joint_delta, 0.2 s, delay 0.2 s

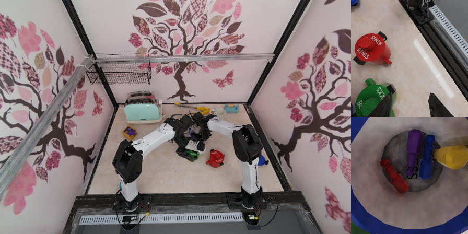R joints 30 119 89 -55 0 -2, 355 -101 36, 7 4 -100, 53 -85 1, 10. L joints -44 104 89 -66 39 74, 190 -25 167, -34 -53 -77, -86 52 2, 48. Camera -139 68 879, 65 0 -76, -2 -100 -1

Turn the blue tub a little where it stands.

R482501611388488329490 L500500500500500500501
